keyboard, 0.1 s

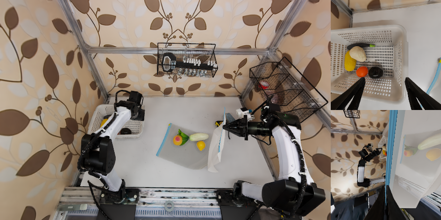R 277 565 358, -86 41 31, 38 91 -16, 3. L -196 713 532, -17 87 47, 98 18 4, 82. Camera 889, 0 78 63, 100 0 0

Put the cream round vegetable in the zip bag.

R> x3 L> a9 r1 w2 q1
